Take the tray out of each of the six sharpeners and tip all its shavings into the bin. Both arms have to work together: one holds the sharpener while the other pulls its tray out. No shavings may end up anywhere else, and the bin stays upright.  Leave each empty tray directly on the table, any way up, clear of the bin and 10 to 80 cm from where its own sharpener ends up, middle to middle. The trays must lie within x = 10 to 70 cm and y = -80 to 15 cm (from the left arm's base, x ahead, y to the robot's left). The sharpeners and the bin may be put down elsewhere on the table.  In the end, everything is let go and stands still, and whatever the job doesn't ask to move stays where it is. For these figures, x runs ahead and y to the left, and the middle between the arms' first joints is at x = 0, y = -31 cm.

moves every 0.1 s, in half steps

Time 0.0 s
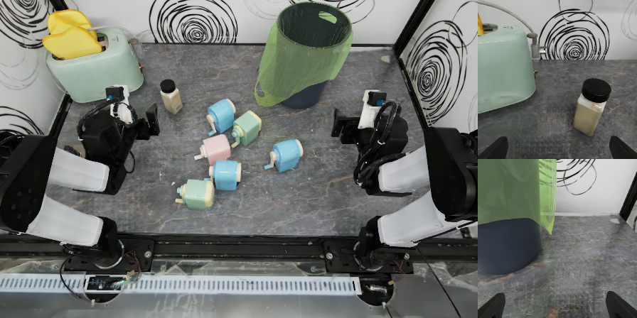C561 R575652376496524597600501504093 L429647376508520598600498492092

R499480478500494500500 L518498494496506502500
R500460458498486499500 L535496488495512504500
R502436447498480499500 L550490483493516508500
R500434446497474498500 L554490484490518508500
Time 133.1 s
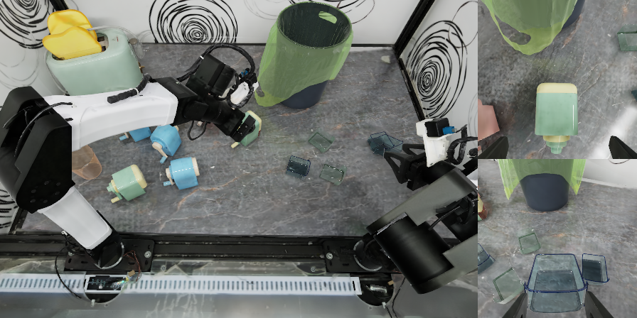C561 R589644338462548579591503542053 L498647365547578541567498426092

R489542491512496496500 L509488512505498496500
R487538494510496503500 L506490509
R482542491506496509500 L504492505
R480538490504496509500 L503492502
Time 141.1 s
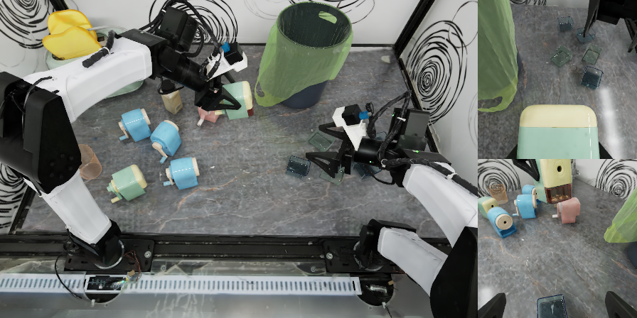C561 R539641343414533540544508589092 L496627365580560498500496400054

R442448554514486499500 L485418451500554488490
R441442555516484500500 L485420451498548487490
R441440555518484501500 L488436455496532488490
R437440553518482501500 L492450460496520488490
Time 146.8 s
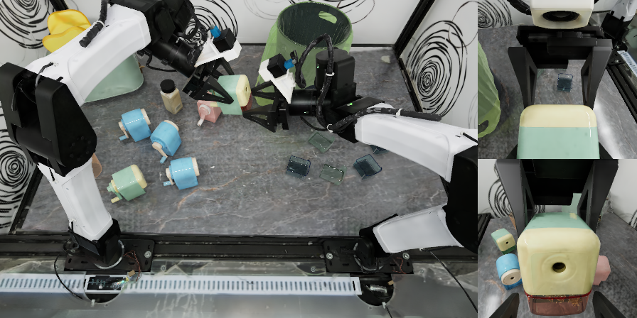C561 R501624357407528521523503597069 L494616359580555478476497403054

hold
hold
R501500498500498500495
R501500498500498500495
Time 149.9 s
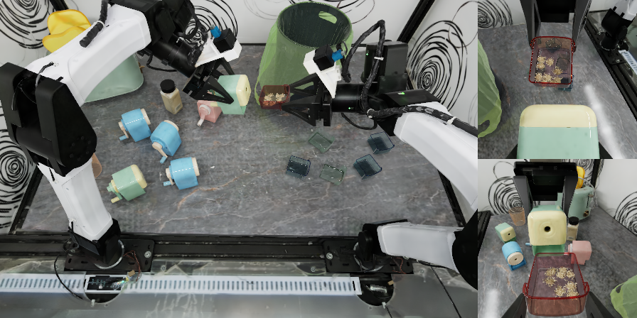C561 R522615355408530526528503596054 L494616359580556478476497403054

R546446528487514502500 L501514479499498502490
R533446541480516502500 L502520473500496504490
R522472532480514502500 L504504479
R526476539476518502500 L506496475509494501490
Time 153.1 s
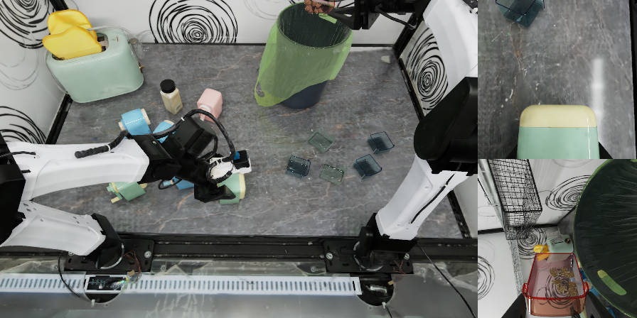C561 R545592404423536553525593473054 L493662322563578502509495401054

R514508511372572591500 L515502509509500494490
R514508511372570591500 L514498508508500495490
R513508510407554565500 L510498506507500497490
R514508511441536539500 L510498506507500497490
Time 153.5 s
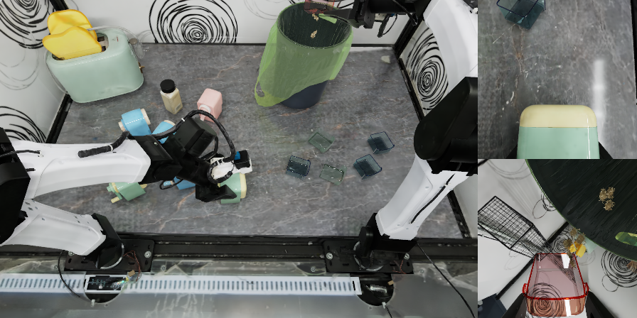C561 R545592404424535554479566428054 L494663323563577502509495401054

R514508511468524518500 L510498506507500497490
R513506510484516507500 L510498506507500497490
R513508510523496477500 L509498505507500497490
R513508510562476448500 L505498503
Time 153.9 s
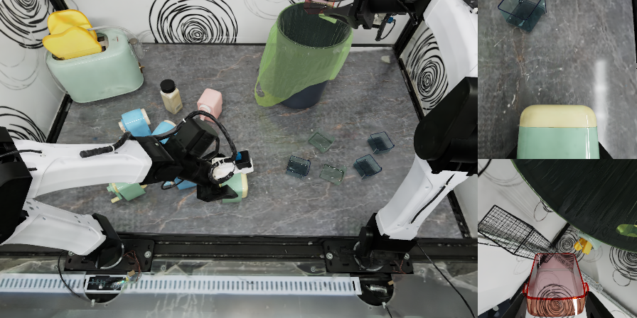C561 R545592404424536555477563426054 L494663323564577504509497400054

R513506510594460426500 L503498502
R511506509611450413500
R511506509620446407500
R511506509625444402500
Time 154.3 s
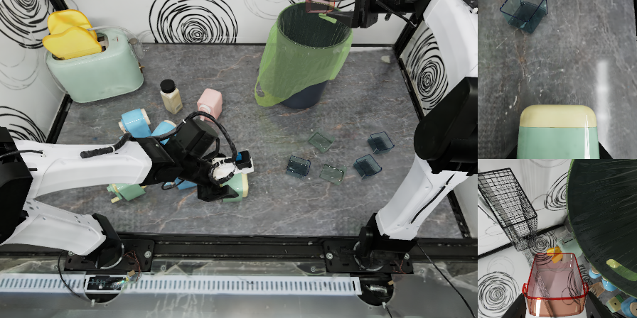C561 R545592404424536554519592466054 L495663324564576505509498400054

R512506507626444401500
R512506507626442401500
R512506507594460426500
R512506507560476452500
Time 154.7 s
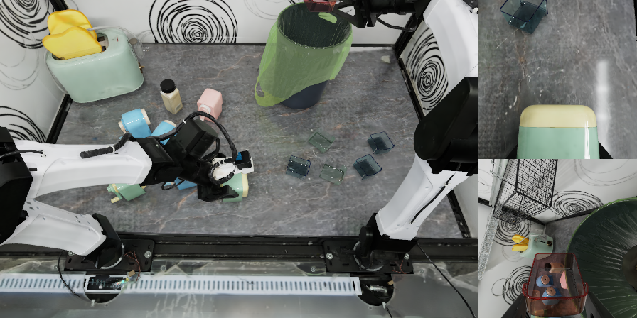C561 R546593404424537553555580523054 L495663324564576505509498400054

R511506509531490472500
R511506509518498483500
R511504509510500487500
R512504507507502492500
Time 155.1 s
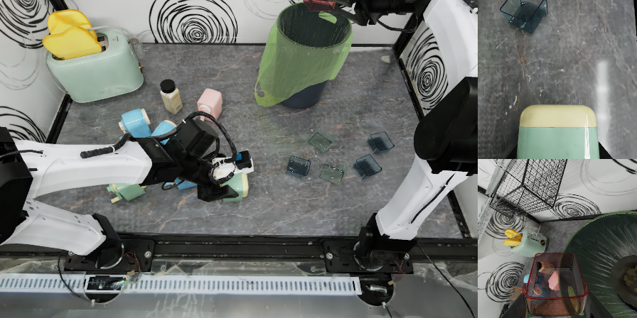C561 R546593405425538554560573533054 L495663324564576505509498400054

R510504506503502495500
R507504504
R503502502
hold
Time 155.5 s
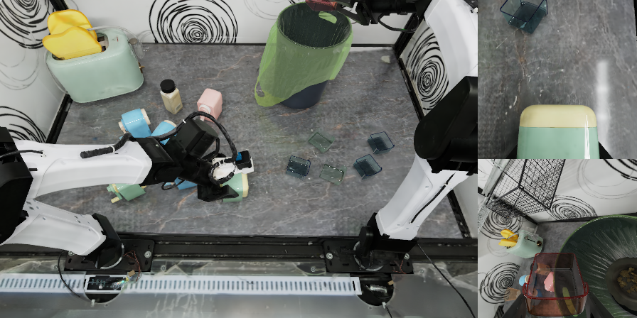C561 R547594405426538555562571533054 L495663324564576505509498400054

hold
hold
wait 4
R486502489504498498500 L500504500
R473506479508496495500 L500508500
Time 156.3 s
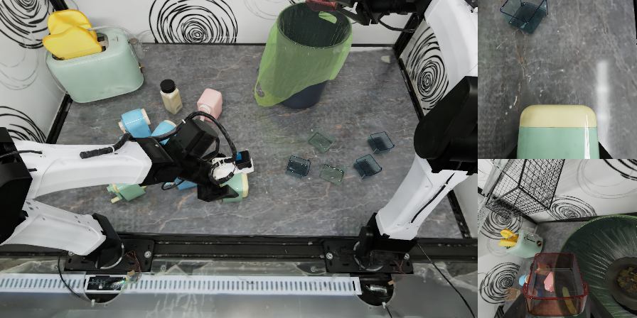C561 R547594405426539555562571533054 L495663323564576505509498400054

R451510461512492491500 L500508500498500499525
R435506444519488488500 L502506501498500499525
R424488436528486484500 L500506500497500501518
R426480437534486483500 L497508498
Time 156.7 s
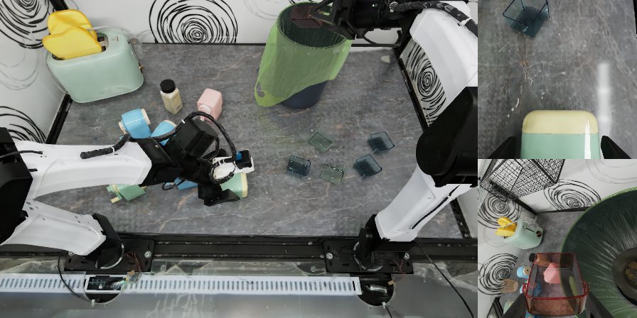C561 R538599398425542551563568538054 L495662324566575506509499400077

R430484441536486482500 L495486497
R433494445534486483500 L496460495
R442502453531488484500 L498430496
R450506458530490485500 L502406501
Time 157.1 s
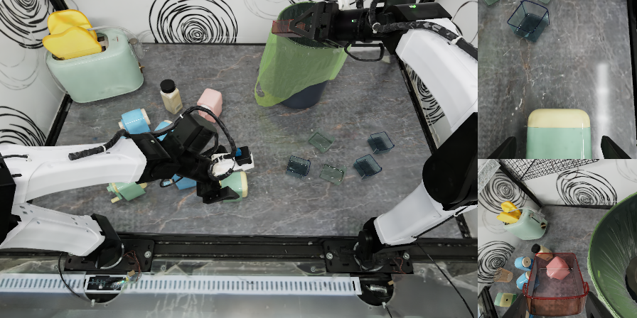C561 R527601389424542549564558550054 L495655324566575506509500400077

R459504463529492487500 L498412499
R457510460531490484500 L491430492493500508500
R450516456534488483500 L487442487491500511500
R448530454536486482500 L487466487491500511500
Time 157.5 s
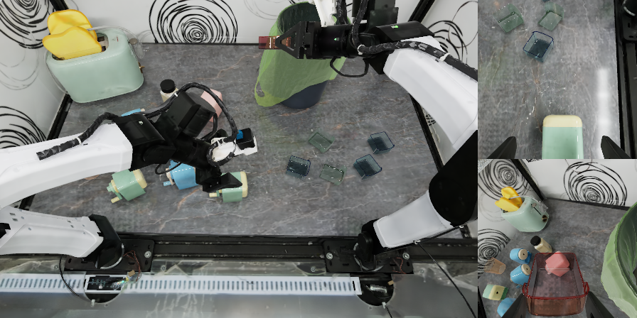C561 R519606383424543548565548559054 L496642325567574507509501400077

R453540458536484482500 L487482490493500508500
R461546467536486482500 L487500490493500508500
R466550475538486483500 L491502492494500506500
R475554480540486484500 L494500494
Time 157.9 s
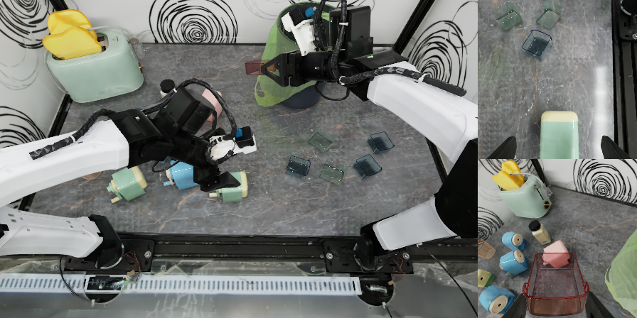C561 R513616377424546546563537568054 L495641324566575506509499400077

R480554483539486486500 L498498496
R486554489539486486500 L498496499
R486554492539484489500 L500494500
R485560493538484488500 L502494501
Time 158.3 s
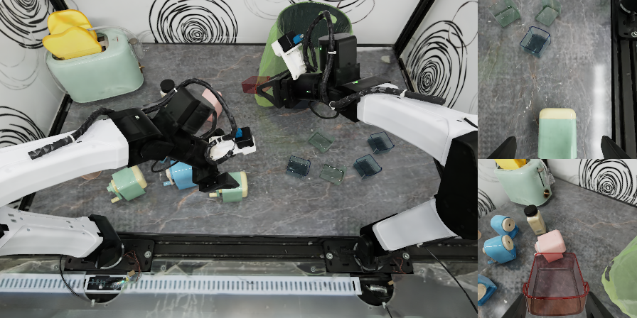C561 R511630375424546546560522577054 L495641324564576505510498400077

R486572496534484486500 L502496501
R484578495533482485500
R487578494534482486500
R487576494530486490500
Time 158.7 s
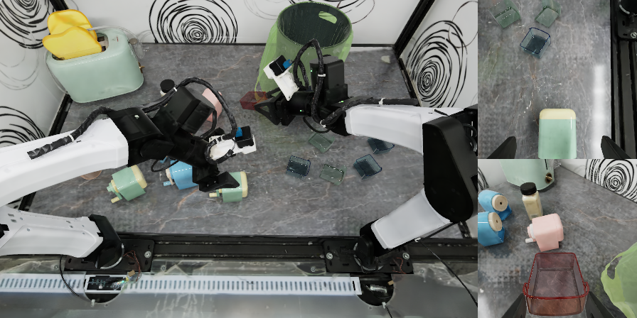C561 R511644374425548545555510583054 L495641324565576505509498400077

R487574494524490496500
R489572495519494500500
R490570497516496500500
R492568498515496502500
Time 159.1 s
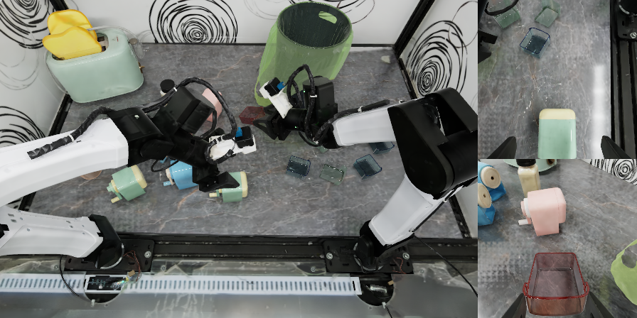C561 R510657374425548545553506584054 L495641324565576504509498400077

R492564498515498502500
R493546496514498504500
R492528493514498504500
R491514495514498504500
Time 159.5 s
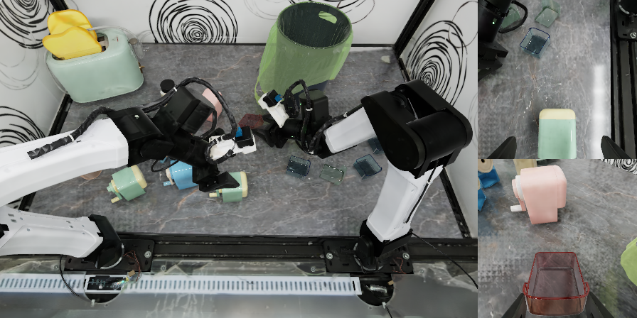C561 R510667375424546546553503585054 L495641324565576504509498400077

R495522490508498502500
R497526486
R499528483
R501526479
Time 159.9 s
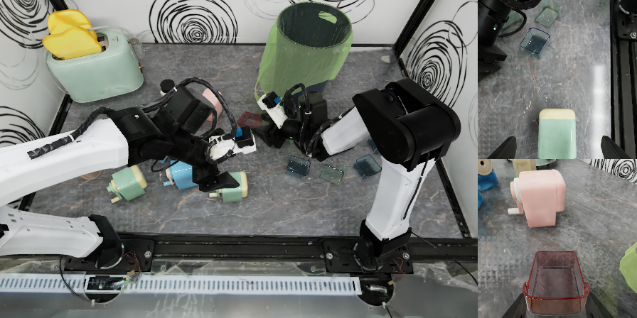C561 R509668376423542548553500585054 L495641324565576504509498400077

R502524478
R503524476495498497518
R503524476495498497518
R503522476495498497512
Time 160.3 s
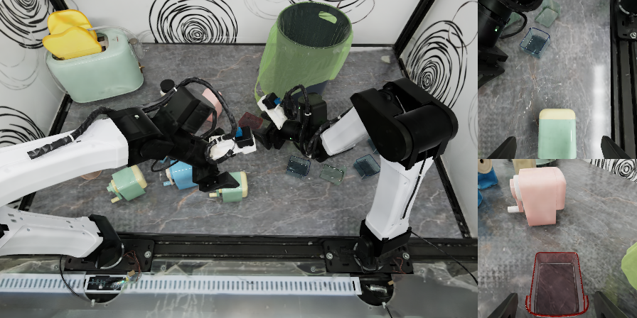C561 R509669376423543548553500585071 L495641324565576504509498400077

R502518478
R502490480
R503458488
R507432492
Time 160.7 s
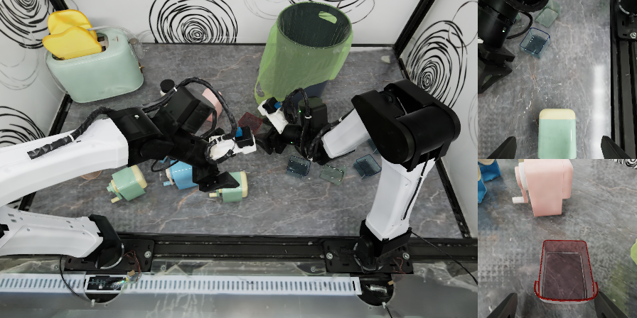C561 R510671373424546546552502585072 L495641324565576504509498400077

R508416495
R509426494
R507446492
R508462495
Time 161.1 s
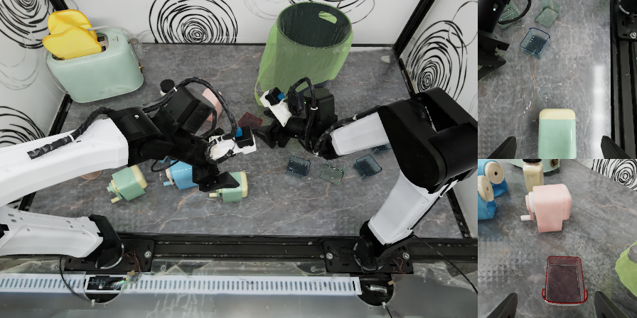C561 R510661372423544547552500585072 L495641324565576504509498400077

R505462499
R504456505
R503450507
R502446508505500503500
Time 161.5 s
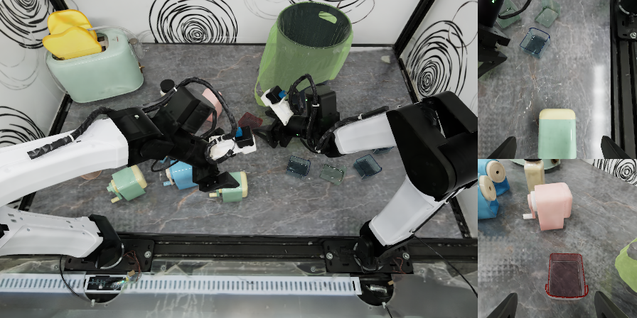C561 R511659370424547545552502585072 L495641324565576504509498400077

R502448508505500503500
R502450508505500503500
R502452508505500503500
R502458508505500503500
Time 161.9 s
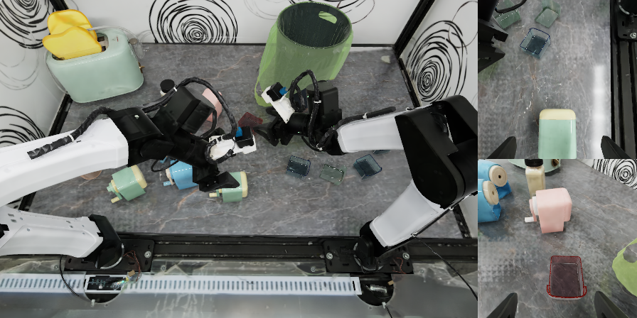C561 R511656370424547545552502585072 L495641324565576505509498400077

R501462510507500504500
R501464510507500504500
R500464512507500504500
R502464513507500504500
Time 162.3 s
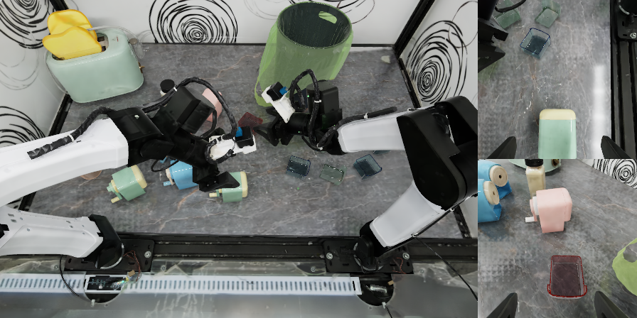C561 R511656370424548545552503585072 L495641324565576505509498400077

R502464513507500504500
R501466510507498504500
R498478503505498503500
R498492499
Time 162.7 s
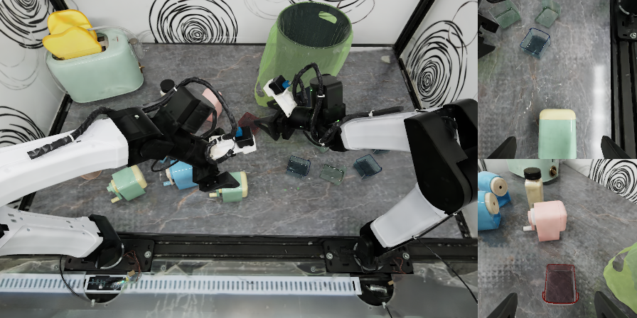C561 R512651372424544547552500585072 L495641324565576505509498400077

hold
R499504497
hold
hold
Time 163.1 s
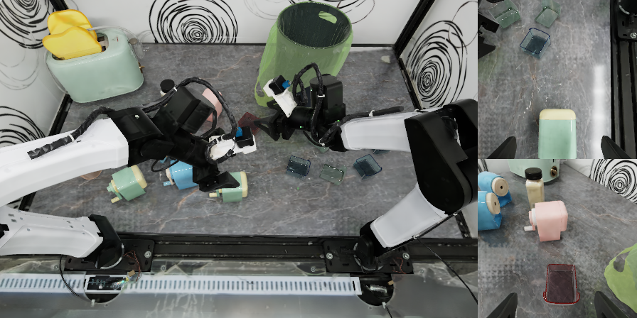C561 R511651371423544546552501585072 L495641324565576505509498400077

hold
hold
hold
hold
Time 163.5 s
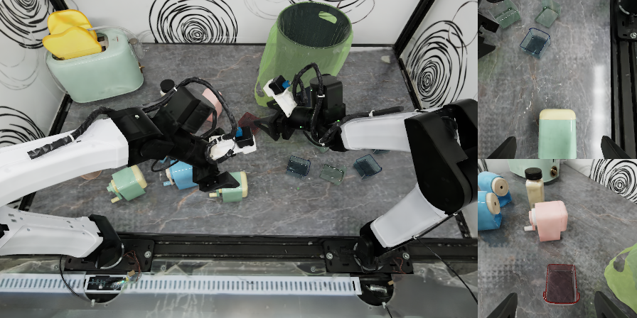C561 R511651371423544546552501585072 L495641324565576505509498400077

hold
hold
hold
hold
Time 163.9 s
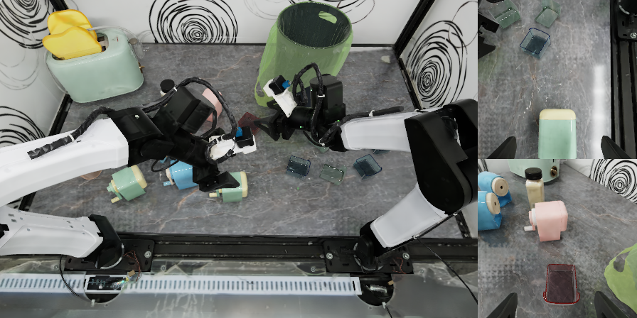C561 R511651371423544546552501585072 L495641324565576505509498400077

done
